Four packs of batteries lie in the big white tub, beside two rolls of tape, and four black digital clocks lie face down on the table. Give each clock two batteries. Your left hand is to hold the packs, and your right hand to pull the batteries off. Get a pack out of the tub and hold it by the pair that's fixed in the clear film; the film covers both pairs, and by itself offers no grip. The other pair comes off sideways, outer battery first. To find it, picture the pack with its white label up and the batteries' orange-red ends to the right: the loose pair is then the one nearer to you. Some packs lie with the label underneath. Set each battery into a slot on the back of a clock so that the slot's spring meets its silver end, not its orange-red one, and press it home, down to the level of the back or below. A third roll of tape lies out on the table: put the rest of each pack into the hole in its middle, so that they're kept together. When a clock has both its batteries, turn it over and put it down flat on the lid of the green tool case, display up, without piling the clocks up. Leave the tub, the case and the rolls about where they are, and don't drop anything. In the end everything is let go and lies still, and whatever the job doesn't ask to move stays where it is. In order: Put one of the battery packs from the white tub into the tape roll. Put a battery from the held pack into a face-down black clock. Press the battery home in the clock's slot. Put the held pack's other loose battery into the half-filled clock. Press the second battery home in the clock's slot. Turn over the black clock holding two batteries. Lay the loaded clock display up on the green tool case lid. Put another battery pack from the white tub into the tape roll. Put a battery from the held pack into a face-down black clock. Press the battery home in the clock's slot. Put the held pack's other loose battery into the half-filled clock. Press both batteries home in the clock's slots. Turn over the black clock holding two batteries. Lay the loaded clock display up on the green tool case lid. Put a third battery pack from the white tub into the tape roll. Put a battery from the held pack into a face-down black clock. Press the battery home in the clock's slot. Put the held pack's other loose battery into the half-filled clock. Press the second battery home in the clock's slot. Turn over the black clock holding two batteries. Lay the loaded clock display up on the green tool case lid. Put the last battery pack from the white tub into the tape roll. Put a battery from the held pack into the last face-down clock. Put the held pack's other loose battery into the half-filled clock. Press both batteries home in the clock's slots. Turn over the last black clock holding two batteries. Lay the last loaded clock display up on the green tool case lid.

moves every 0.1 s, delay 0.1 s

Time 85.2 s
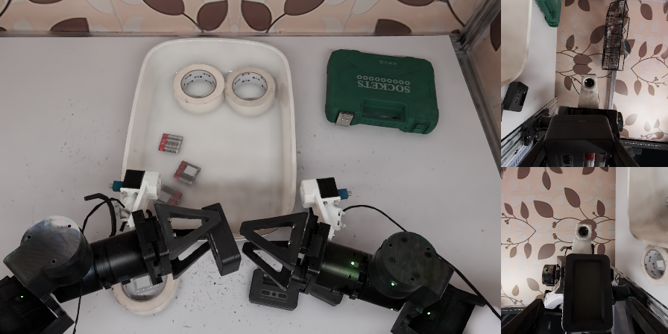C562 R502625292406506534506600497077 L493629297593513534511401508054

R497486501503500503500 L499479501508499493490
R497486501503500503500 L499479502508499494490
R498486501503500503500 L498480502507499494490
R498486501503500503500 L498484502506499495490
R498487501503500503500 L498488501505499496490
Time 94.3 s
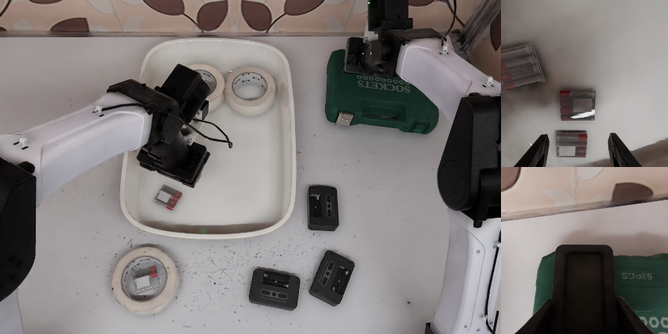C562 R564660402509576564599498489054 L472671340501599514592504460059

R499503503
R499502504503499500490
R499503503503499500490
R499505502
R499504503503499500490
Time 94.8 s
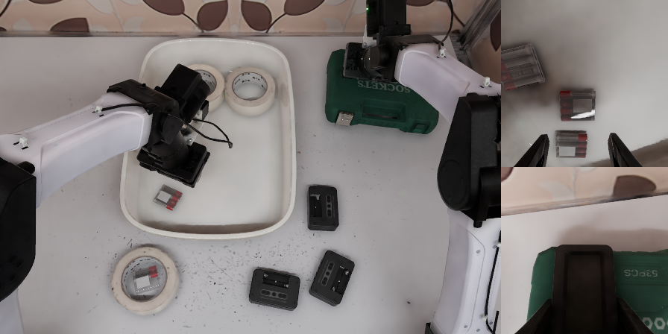C562 R564663401509576564599498489054 L472671340502599514592504460059

R499506500
R499509497
R500500500500500500490
R500500500500500500490
hold
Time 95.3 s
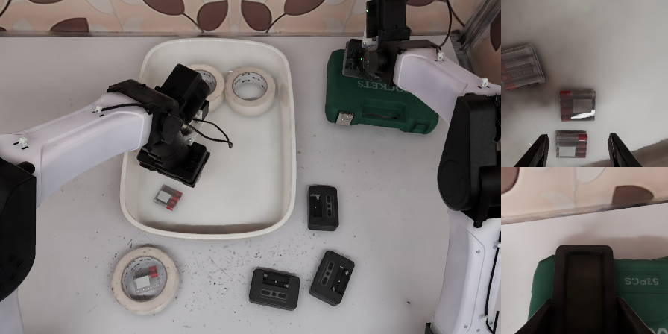C562 R564663403509573568599498488054 L472670340502599514592504460059

hold
R500502499
R499504499501500500490
R498505497
R497508496500499500490
R496510493
R495511491496499500490
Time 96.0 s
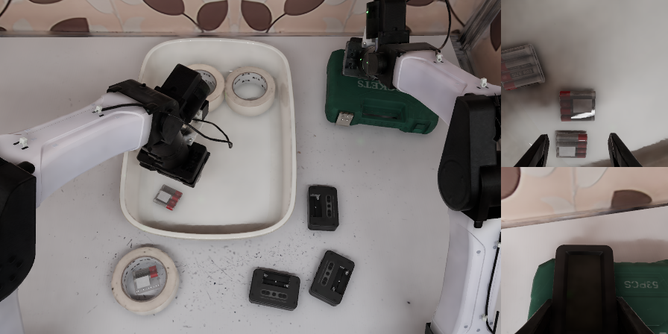C562 R564662404510571570599499487054 L472671340502599514592504460059

R495511490495499500490
R495511490495499500490
R495511490495499500490
R495511490495499500490
R496511490495499500490
R496511490495499501490
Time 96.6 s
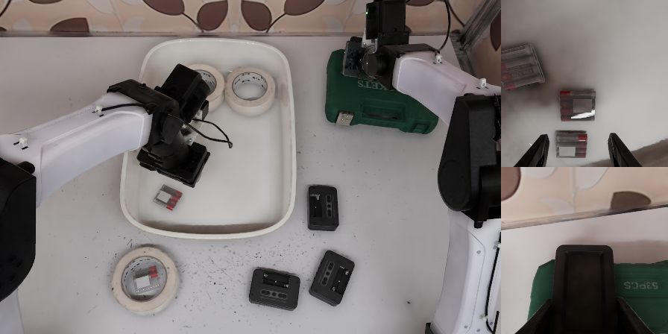C562 R564662404510570571599498487054 L472671340502599514592504460059

R496510491495498501490
R497510491495499501490
R497509492495499501490
R498504492497499500490 L501501502
R499500493499500500490 L501503503501500499500
R499500493 L502508505502499499500
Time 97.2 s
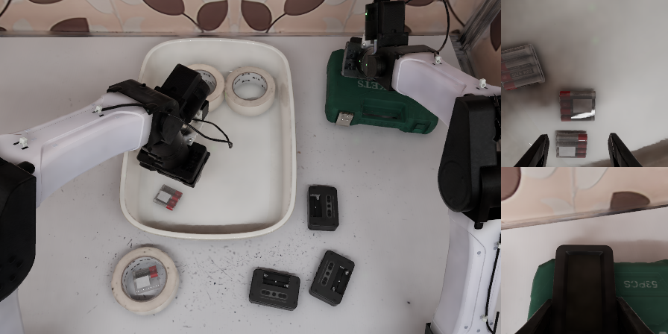C562 R564662404511570571599498487054 L472671340502599514592504460059

R500500496 L502514507
R500500498500500500514 L501518506
R500500499500500500512 L501522504
R500499498499500500510 L500522501
R500488505 L500520500498499501500
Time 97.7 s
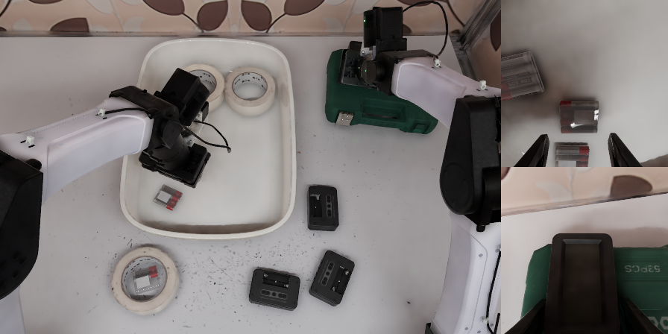C562 R564665400511573568599497486066 L472674341503599517592504461059

R500484504 L501514501
R500480502501499499500 L500512500
R500470502 L500509500
R500463503 L500508499
R500461505503499500500 L500507500
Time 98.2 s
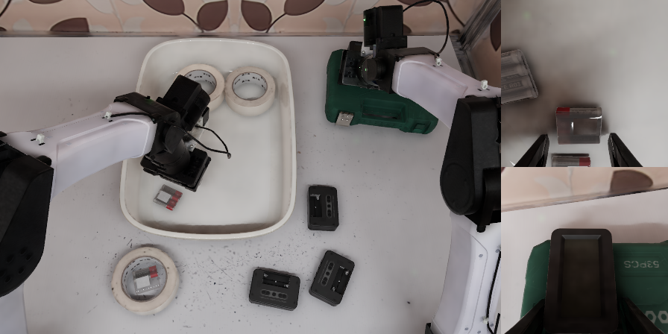C562 R564665398511575565599497486066 L472677342502599516592504461059

R500456508507499500500 L500507500
R499452511510499500500 L499507499
R499449514512499500500 L500507499
R499447516513499500500 L499506499
R499448517514499500500 L500504499
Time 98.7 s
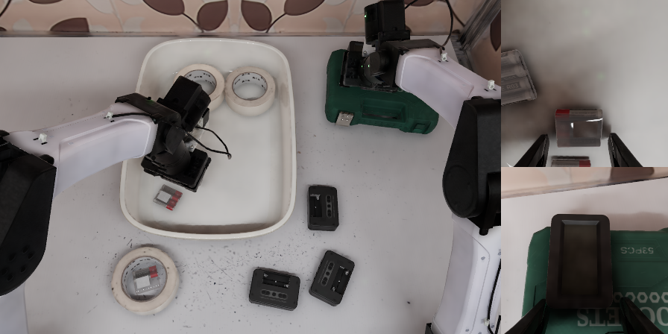C562 R564663395511579560599496487066 L472678341502599515592504461059

R499450519514499501500
R499450519514499501500
R499450519515499501500
R499449519515499500500
R499450520515499500500
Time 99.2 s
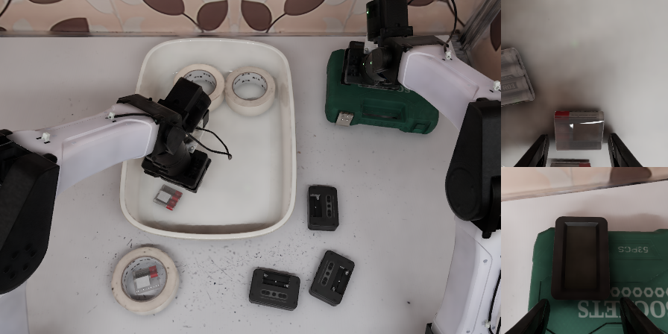C562 R564661394511579560599496488066 L472679341502599515592504462059

R499454519514499500500
R499457519514499500500
R500457519514499500500
R500457520514499500500
R500457520514499500500
R500460519513500500500
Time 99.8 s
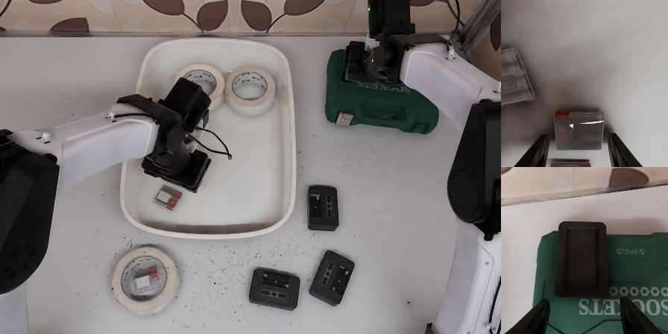C562 R563658395510578562599496488066 L472679341502599515592504462059

R500469515511500500500
R501485509506500500500
R501499503
R501507500
R501508499
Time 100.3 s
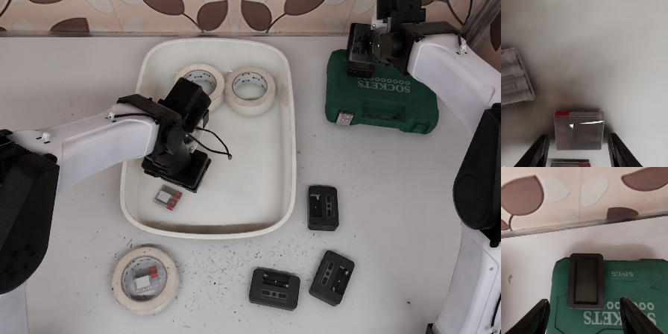C562 R563647399509570571599499488066 L472679341502599515592504462059

R501508499
R501507499
R501507499
R501507499
R501507499
R501507499
R501507499
R501507499
R501506499
R501506499
R501504499
R501502499
hold
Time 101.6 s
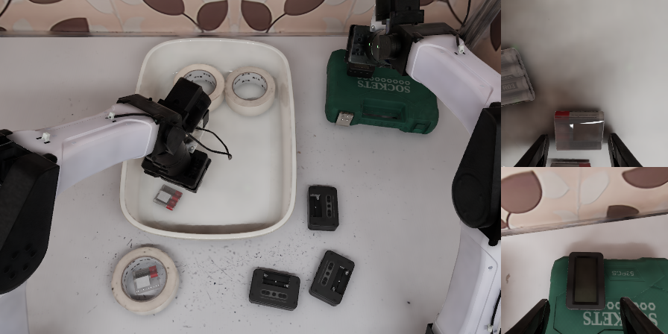C562 R563648399509570570599498488066 L472679341502599515592504462059

hold
L500500500500500500466
L500500500500500500466
L500500500500501500483
L500500500500500500485
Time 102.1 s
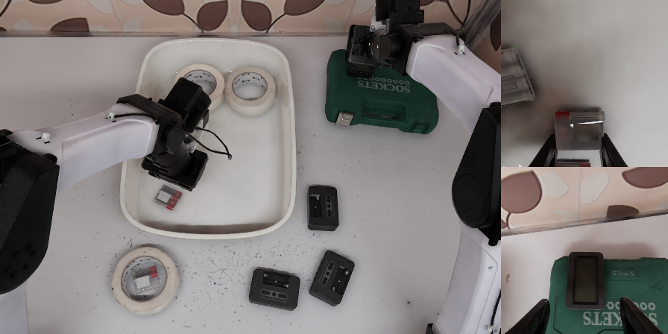C562 R563648399509570570599498488066 L472679341502599515592504462041

L500500500500500500485
L500500500500500500485
R499497498500498499500 L499498499499500501490
R498493496501496497500 L498497498
R494492481502490493495 L497489495498501502490
R492490465502484489495 L495482493497501502490
R487483445503475483490 L496467488495504501490
R480468439507468480492 L498453485495508500490
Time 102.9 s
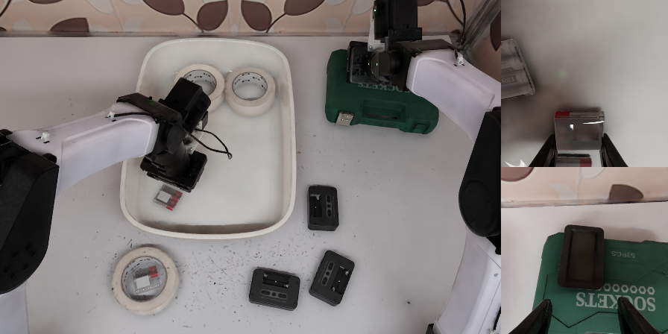C562 R564655390510575565599490497060 L471679340500599512592505461041

R471462435508458477488 L508437482491531489490
R465464433508452474491 L515426478487551479490
R457468433507445471487 L519428479490563469490
R451472432506441469492 L520435477493567463490
R444471437508437468488 L524449471499568458490
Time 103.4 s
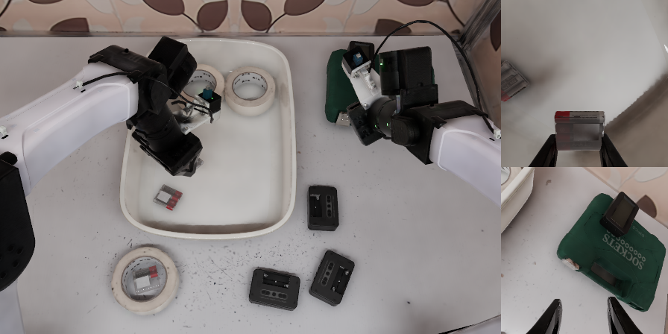C562 R554648359497572569580461545040 L474660338517598500567488426041

R441472437509434467491 L530455470504568453490
R439473439511433467490 L535465467510565448490
R438473440512433468494 L537469466514562444490
R437474441514435471500 L536470466514550448490
R437474441515437473500 L534472466512540453490
